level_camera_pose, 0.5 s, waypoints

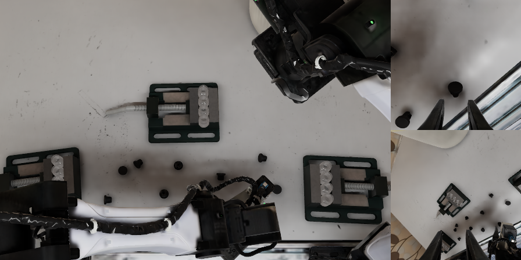R 113 580 304, -12 92 37, 61 36 -71, 28. L 53 847 104, 18 97 16, 69 0 -73, 28. Camera 878, -1 94 33, 100 1 0
R528645326488592537561536429028 L513712276518597516569500427028

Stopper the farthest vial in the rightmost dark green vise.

R527677318466592480551499414028
